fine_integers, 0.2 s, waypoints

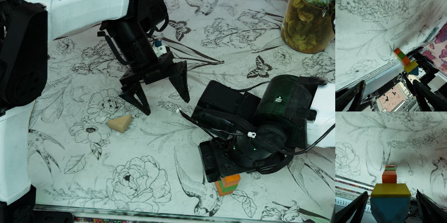R 121 -100 114, 20 6 -98, 30 -95 1, 92. L 238 35 130, -46 -49 -75, 4 -85 53, 93. Camera -158 12 701, 55 3 -83, 6 -100 1
12065,-9968,11442,-30635,-4761,-3219,9189,23844,3548,13043,25117,-1271,-6226,9287

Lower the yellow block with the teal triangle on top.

12176,-9801,10946,-30731,-4774,-3115,9244,23853,3545,13017,25117,-1282,-6238,9330
